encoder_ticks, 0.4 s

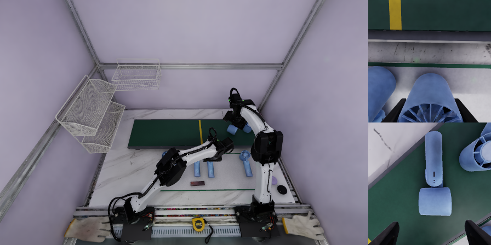R joints 6 126 119 -68 11 44, 487 -268 132, 27 -15 -95, -61 -79 -4, 84. L joints -59 137 119 -63 -16 -59, 298 -104 44, 32 1 -95, 1 -100 -1, 53. Camera -118 64 894, 63 -1 -78, -1 -100 1
2122,3481,3401,1274,2171,2551,84,1377,3611,3397,1336,1867,1379,53

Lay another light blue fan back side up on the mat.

2124,3482,3397,1252,2176,2554,85,1377,3611,3397,1337,1867,1379,39
